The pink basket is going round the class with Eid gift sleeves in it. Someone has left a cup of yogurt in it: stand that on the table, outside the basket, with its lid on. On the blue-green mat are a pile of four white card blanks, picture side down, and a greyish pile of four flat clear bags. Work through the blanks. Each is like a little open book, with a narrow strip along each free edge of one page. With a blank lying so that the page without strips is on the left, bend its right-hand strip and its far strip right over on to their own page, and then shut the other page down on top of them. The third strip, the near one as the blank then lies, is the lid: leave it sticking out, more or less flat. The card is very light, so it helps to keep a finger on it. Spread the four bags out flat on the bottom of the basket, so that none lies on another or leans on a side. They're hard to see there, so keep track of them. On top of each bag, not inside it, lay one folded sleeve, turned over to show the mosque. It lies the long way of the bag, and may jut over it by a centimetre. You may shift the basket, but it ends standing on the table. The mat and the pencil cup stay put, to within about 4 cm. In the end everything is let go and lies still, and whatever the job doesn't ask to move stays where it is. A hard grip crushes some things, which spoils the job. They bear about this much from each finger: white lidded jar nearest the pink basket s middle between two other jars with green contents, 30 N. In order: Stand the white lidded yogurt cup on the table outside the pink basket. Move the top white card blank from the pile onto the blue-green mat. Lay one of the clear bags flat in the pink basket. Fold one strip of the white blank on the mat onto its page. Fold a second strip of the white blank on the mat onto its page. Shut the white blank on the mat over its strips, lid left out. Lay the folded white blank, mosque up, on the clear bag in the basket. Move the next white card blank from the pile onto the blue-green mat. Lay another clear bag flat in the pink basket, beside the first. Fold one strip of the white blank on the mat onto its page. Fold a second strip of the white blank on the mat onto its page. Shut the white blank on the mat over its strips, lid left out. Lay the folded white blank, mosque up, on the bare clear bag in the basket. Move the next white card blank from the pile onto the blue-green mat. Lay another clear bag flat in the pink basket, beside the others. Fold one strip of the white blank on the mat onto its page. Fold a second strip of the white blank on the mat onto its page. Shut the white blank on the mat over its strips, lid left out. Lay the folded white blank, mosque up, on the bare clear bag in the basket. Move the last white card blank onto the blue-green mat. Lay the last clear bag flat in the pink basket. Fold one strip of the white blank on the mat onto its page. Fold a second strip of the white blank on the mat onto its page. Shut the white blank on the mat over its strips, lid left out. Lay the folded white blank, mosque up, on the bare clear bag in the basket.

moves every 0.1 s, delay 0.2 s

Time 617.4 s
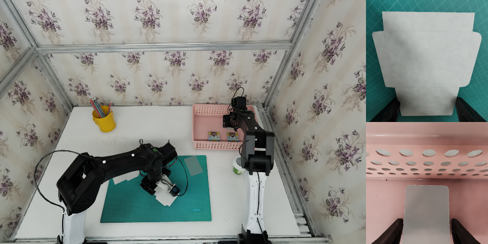C550 R563720434502583555600500496060 L469721345499600498441497419068

L499500499500500500514
L499500499500500500512
L500499499500500500507
hold
hold
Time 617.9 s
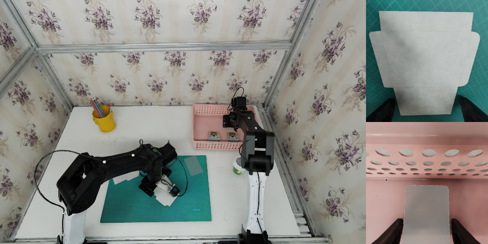C550 R563720434502583555600500496060 L469722344498600497441497419080

hold
R500498501500500500514 L501489500503500498500
R500498501500500500505 L501480501505500496500
R500498500500500500514 L501472500508500494500
R500500499500500500509 L502465501510500493500
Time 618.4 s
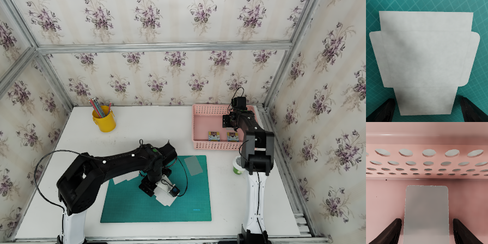C550 R563720435502583555600500496067 L469722344498600497441497419080

R500485499500500500508 L504468499514500490495
R500470499 L505475498516500489495
R500464499 L504484496515500491494
R500453499 L509486498517499489494
